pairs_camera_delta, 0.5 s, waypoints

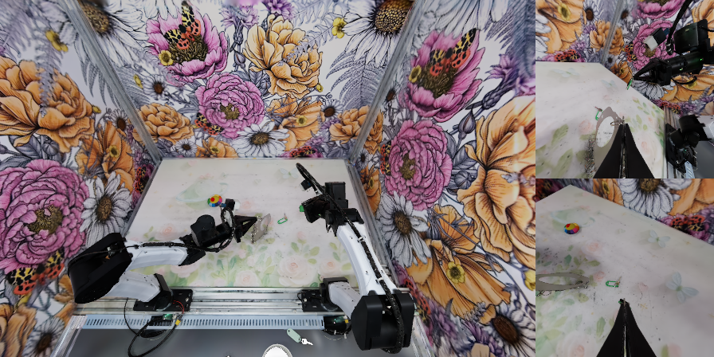R 146 104 809, -41 -3 91, 83 -43 36, 2. L -54 155 773, 88 -29 38, 46 30 -83, 2. Camera 875, 0 -65 -76

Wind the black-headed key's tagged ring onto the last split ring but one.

R: position x=+0 y=+0 z=+0 grip=-2 | L: position x=-2 y=-19 z=-14 rotation rx=+3.1 ry=+2.1 rz=-3.2 grip=-2
